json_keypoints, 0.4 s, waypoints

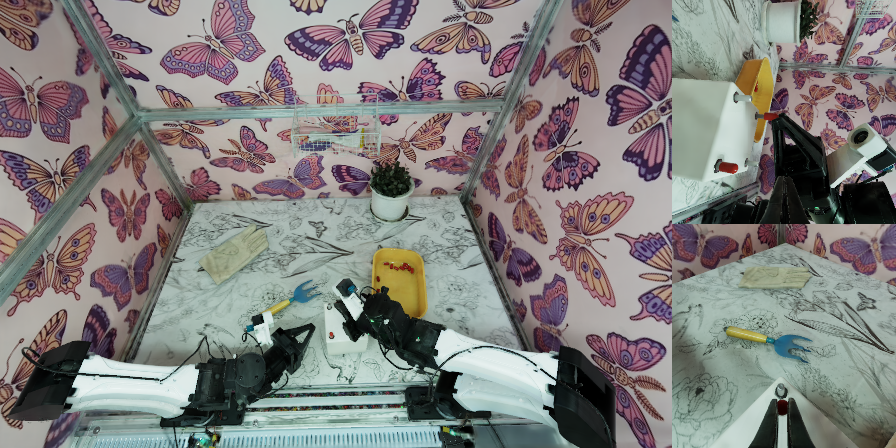R 198 -40 167, 60 66 -45, 74 -68 0, 8. L 131 30 188, 72 -67 -17, 15 -10 98, 0. Camera -134 -38 874, 65 0 -76, -2 -100 -2
{"right": {"points": [125.7, -119.5, 221.1, 187.5, -30.9, 167.0, 208.3, -49.9, 166.9]}, "left": {"points": [45.0, 110.6, 209.1, 132.5, 28.6, 198.0, 129.6, 30.6, 178.4]}}

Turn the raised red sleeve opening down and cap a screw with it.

{"right": {"points": [124.9, -116.9, 218.4, 189.2, -28.8, 166.5, 208.4, -46.9, 166.4]}, "left": {"points": [40.6, 116.0, 196.4, 128.0, 34.8, 179.9, 124.9, 37.9, 160.3]}}
